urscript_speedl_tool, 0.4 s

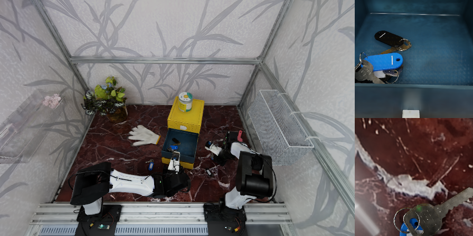R 241 872 402, -25 95 21, 61 -1 79, 21. L 3 772 342, 18 39 90, 98 1 -20, 12. Camera 887, 1 77 64, 100 -1 0

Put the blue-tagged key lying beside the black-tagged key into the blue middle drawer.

speedl(in_tool([0.026, 0.001, -0.071, 0.02, -0.01, 0.01]), a=5) # right
rq_move(255) # right
speedl(in_tool([0.000, 0.000, 0.000, 0.00, 0.00, 0.00]), a=5) # left
rq_move(255) # left
